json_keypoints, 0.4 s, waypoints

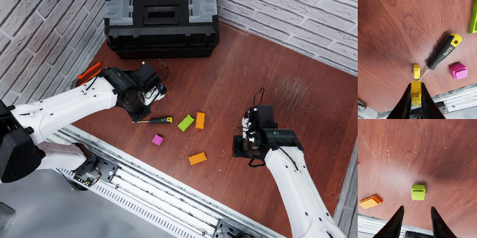R 282 -171 65, -1 0 -100, 35 -94 0, 49. L 244 216 69, 0 1 -100, -50 -87 0, 15. Camera 143 3 754, 20 10 -97, 44 -90 -1
{"right": {"points": [283.1, -171.1, 184.9, 270.2, -138.8, 65.0, 294.4, -203.6, 64.9]}, "left": {"points": [244.6, 215.7, 189.2, 235.6, 201.3, 69.2, 252.9, 231.4, 69.3]}}

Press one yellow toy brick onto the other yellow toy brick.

{"right": {"points": [283.4, -171.7, 185.1, 269.3, -138.5, 65.4, 294.7, -204.1, 64.8]}, "left": {"points": [244.1, 213.7, 169.2, 237.4, 206.9, 49.2, 247.5, 224.1, 49.3]}}
